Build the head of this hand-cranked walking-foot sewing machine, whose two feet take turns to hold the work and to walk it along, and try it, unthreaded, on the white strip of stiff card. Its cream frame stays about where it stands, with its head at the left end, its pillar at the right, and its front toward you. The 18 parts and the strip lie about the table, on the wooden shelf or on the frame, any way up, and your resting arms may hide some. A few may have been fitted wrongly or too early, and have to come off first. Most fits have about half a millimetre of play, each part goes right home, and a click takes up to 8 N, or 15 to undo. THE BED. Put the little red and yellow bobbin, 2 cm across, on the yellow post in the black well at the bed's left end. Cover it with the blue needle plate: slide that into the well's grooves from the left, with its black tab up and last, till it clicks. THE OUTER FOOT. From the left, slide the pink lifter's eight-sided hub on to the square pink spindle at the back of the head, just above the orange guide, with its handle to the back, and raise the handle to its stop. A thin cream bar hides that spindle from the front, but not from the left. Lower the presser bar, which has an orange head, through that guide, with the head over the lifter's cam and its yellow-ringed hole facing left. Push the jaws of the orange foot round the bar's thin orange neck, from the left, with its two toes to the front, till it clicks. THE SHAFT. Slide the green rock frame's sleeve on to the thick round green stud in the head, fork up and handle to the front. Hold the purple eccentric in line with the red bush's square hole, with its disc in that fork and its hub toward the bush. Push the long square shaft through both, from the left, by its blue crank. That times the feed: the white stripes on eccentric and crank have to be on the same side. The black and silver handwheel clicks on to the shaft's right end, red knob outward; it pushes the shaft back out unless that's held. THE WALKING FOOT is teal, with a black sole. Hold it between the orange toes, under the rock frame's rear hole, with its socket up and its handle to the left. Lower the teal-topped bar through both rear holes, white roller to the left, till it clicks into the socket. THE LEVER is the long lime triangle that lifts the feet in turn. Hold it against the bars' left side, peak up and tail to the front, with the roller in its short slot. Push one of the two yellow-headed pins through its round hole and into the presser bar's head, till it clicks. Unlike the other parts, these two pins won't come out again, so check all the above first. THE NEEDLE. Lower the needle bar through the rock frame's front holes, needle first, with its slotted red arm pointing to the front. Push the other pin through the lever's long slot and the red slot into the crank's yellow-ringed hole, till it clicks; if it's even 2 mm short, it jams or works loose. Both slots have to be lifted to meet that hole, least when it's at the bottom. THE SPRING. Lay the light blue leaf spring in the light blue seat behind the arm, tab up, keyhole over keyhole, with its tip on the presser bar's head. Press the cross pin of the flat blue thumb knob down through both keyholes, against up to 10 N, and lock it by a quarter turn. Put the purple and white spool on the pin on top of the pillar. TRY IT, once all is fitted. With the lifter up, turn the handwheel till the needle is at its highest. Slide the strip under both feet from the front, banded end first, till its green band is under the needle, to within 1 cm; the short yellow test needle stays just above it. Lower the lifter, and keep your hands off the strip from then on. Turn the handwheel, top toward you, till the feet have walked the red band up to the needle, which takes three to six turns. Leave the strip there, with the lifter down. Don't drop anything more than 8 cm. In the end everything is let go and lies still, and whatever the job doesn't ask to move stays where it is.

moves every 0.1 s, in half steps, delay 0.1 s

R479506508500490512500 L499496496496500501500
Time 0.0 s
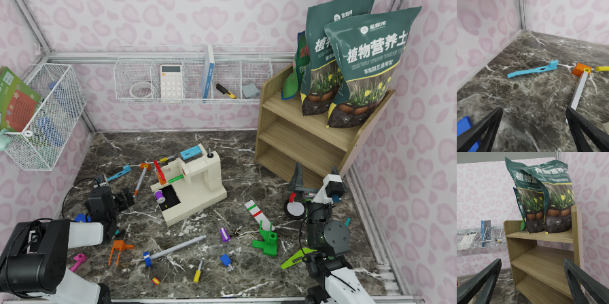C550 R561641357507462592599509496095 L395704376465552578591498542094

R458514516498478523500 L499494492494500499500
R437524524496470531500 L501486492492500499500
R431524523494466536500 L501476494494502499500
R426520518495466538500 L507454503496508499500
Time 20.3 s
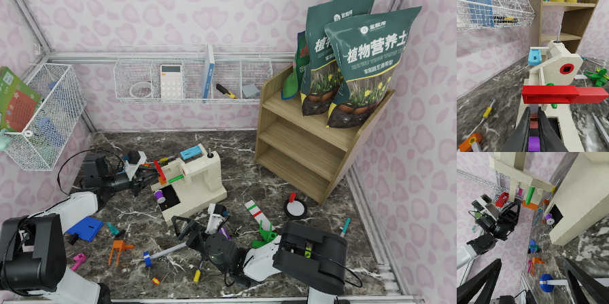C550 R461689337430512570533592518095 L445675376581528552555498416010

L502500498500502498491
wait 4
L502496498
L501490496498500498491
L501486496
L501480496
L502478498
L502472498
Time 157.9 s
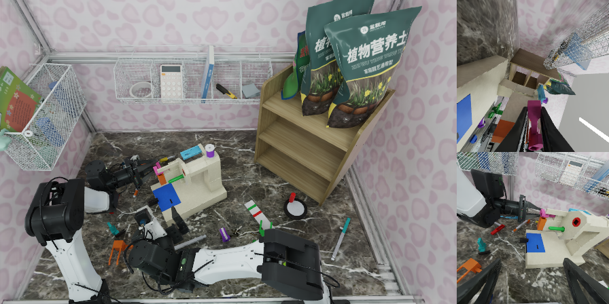C550 R449679339463524590588478542095 L438682392589503546484409537017

L507498507
L509496506
L509496506
L509496506
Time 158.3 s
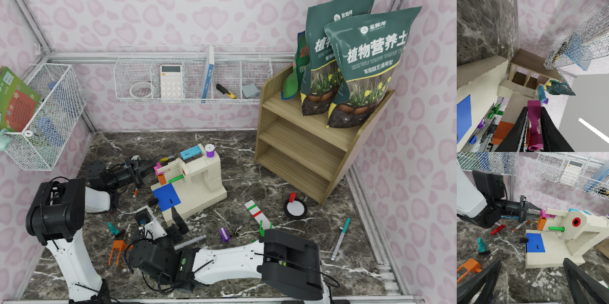C550 R449679339463524590588478542095 L438682393588503547484409537017

L509496506
L509498504
L507498503
L505500503
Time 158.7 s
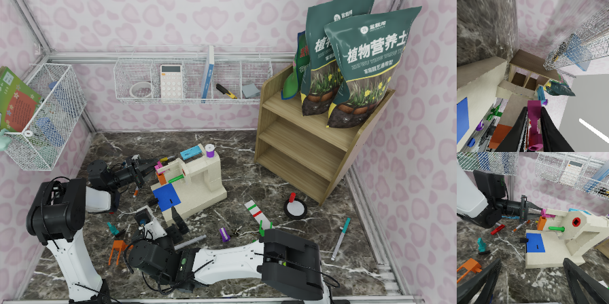C550 R449679339463524590588478542095 L439682394588503548483409537017

hold
hold
hold
hold
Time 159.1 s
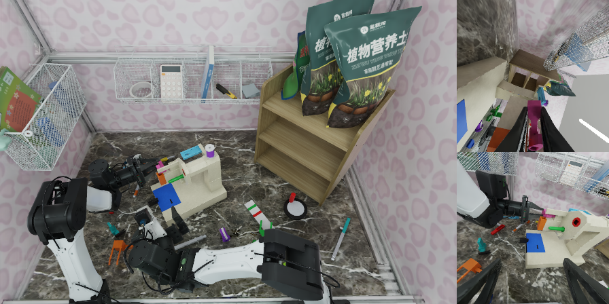C550 R449679339463524590588478542095 L440682394588503547483409537017

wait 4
L502502502498496500490
L507502507496490503490
L506502509496488503490
L510502508496490503490
L514500508498492502490
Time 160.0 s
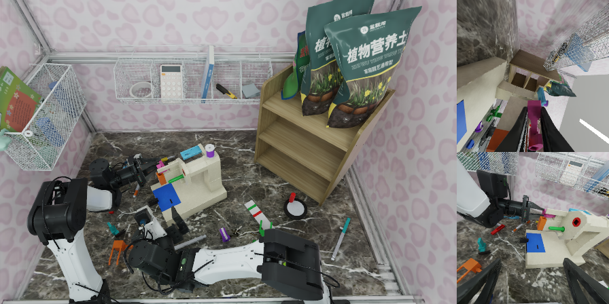C550 R449679338463524590588478542095 L440682394588504548484409537017

L514500508498494500490
L516500507
L518500507498498500490
L516500507
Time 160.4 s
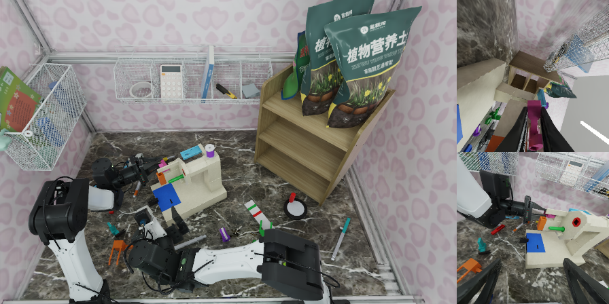C550 R449679338463524590588478542095 L441682395587504549483408537017

L511500506
L509500502
L509500502
L509500502
L507500503
L507500503
L509500502
L508500501
L504494501513502506490
L500490502527506513490
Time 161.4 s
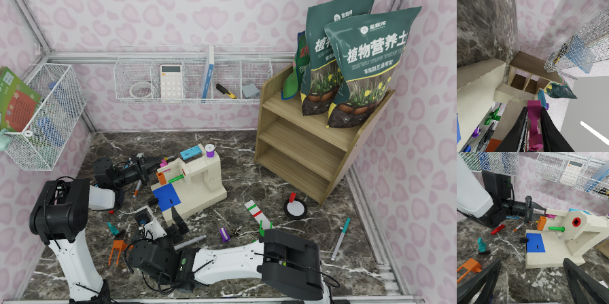C550 R449679338463524590588478542095 L442682396587504549484409537017

L499484504538506519490
L497482507543504525490
L495482505545502524490
L495480505545500526490
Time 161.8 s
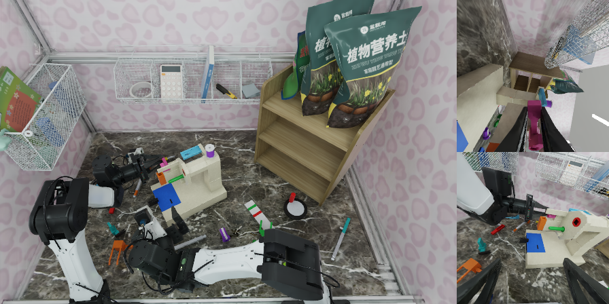C550 R449679338463524590588478542095 L442679396588504547492403522018

L496480501545498526490
L496480501546498528490
L498480498546498528490
L498480498546498528490
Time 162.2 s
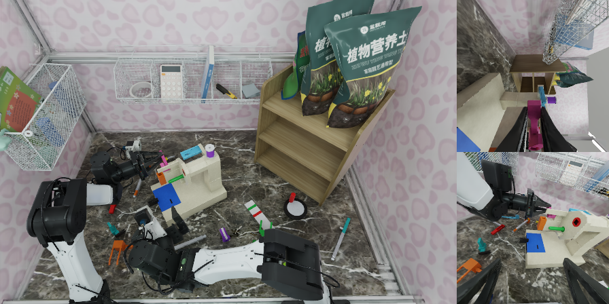C550 R449679338463524590588478542095 L443675396588503547504400501017

L499480496546498528490
L501480496546498528490
L503480493548498528490
L503480493548498528490
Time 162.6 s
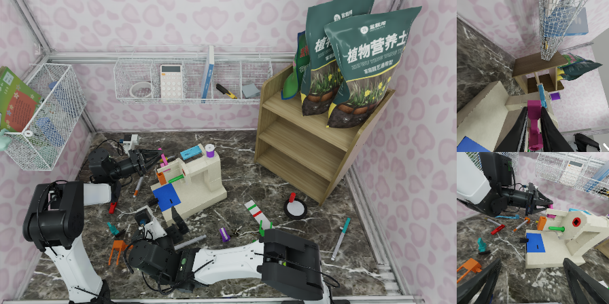C550 R449679338463524590588478542095 L443670395588504548516404479017

L504480491548496528490
L504480491548496528490
L506480489548496528490
L506482489548496528490
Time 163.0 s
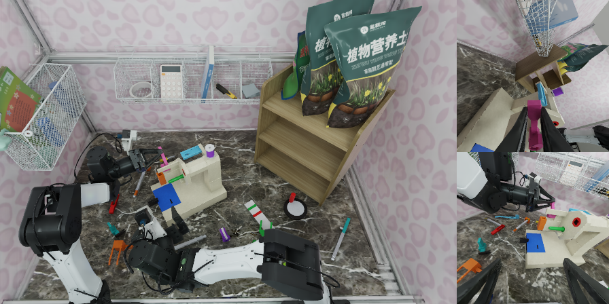C550 R449679338463524590588478542095 L444667394588504548527413459017

L506482487548494528490
L505482485550494527490
L507482484549494525490
L507484484549494525490
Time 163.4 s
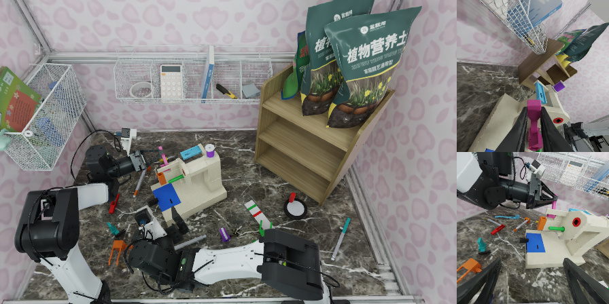C550 R449679338463524590588478542095 L446664391588504548535426443017

L509484482545496524490
L509484482543496523490
L508488486532496517490
L504490491520496511490
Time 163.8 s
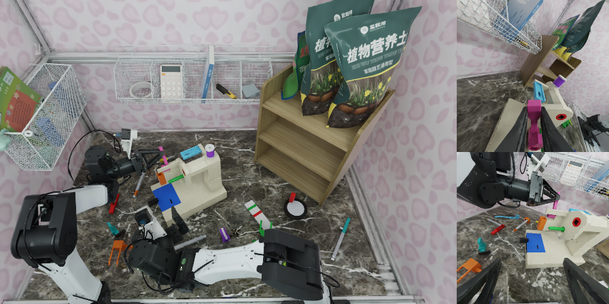C550 R449679338463524590588478542095 L447662388587504549543444429017

L502492491516498507490
L503492493515498505490
L503492493515498505490
L505492493515498505490
L505492493515498505490
L503492493515498505490
L503496495507498503490
L502502500498500500490
L502500500500500500527
L502500500500500500527
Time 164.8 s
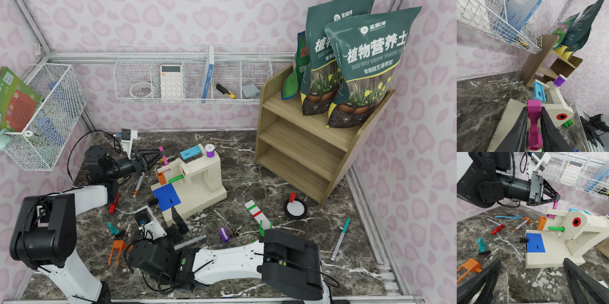C550 R449679338463524590588478542095 L447662388587504550544446429019

L502500500500500500522
L492498503
L489498504
L491498504
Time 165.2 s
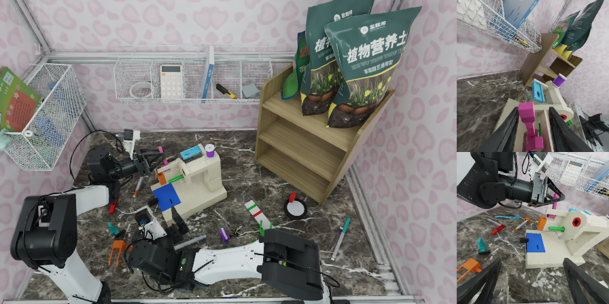C550 R449679338463524590588478542095 L449662388587505549543445428043

L492498503
L492498503
L494498501
L494498501
L494498501
L496498501
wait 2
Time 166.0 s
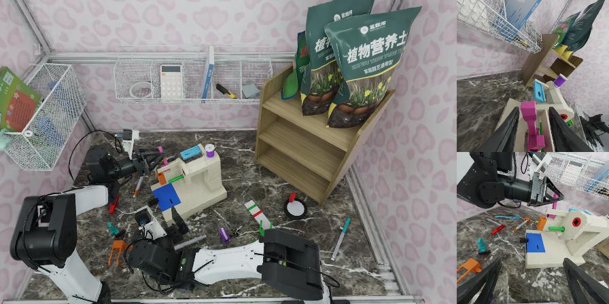C550 R449679338463524590588478542095 L448662388587505550544445429043

hold
hold
hold
hold
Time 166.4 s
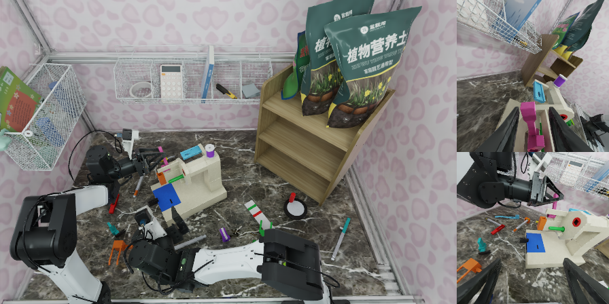C550 R449679338463524590588478542095 L448662388587504550544446428043

L483504487498502500500
L465506476
L441520478491494504500
L432526482487488506500
L454514484491492506500
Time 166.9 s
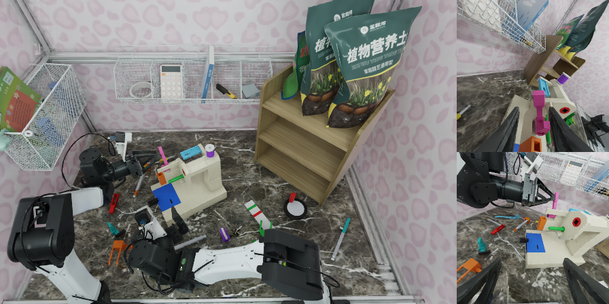C550 R449679338463524590588478542095 L441664388584506554547444432043

L467524500486486511500
L474540515481480516500
L473552529474474523500
L471552540474470527500
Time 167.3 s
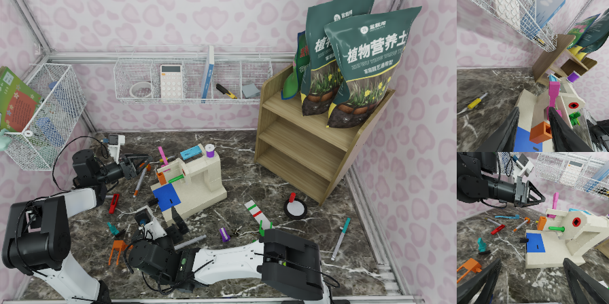C550 R449679338463524590588478542095 L434669390579515560556442441043

L475552541474472533487
L484562535470476536487
L493570528464480537492
L502578522460486538500
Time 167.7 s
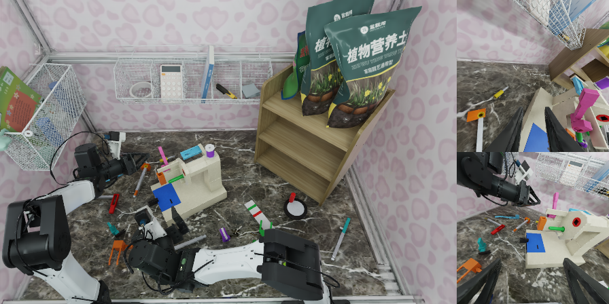C550 R449679338463524590588478542095 L430675397565532569572446457031

L504582511456490539500
L503580504456492539500
L501576496456494539500
L500570490456498539500
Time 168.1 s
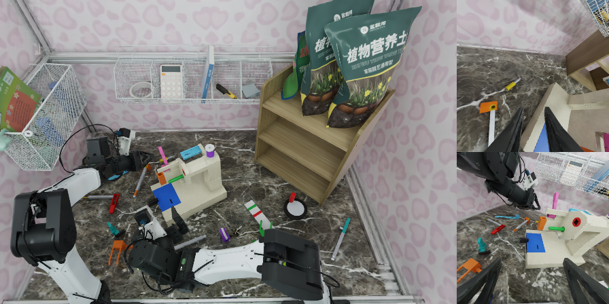C550 R449679338463524590588478542095 L430684403554554565583453470030

L497566484454500539500
L494560481454502539500
L489556474452502539500
L486554468452502539500
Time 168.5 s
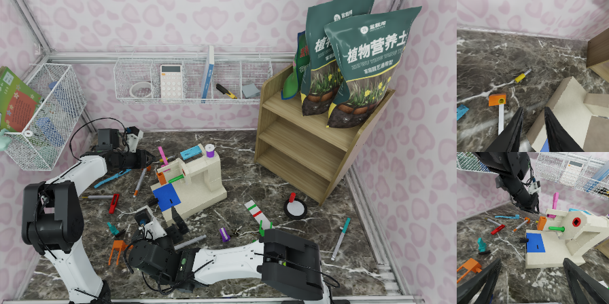C550 R449679338463524590588478542095 L429691405541572555591465479030

L477552464452502539500
L472550458452502539500
L467546455452502539500
L465540452453504541500
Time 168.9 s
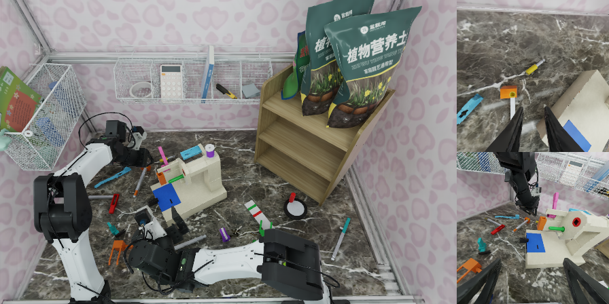C550 R449679338463524590588478542095 L426697406526587542596478485030

L477530453461504530500
L479526453464506527500
L479522453466506525500
L480518459468506524500
